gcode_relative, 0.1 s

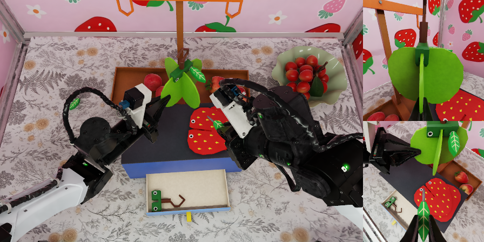R 251 -87 308, 51 49 -70, 69 -73 0, 15. L 351 40 254, 71 -70 2, -70 -71 0, 3. Camera 5 -6 867, 43 1 -90, 0 -100 -1

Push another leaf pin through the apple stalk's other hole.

T1 G91 G1 X10.4 Y8.9 Z1.8 A-0.1 B-0.3 C0.5 S0.0
T2 G91 G1 X0.0 Y0.0 Z0.0 A0.0 B0.0 C0.0 S0.0
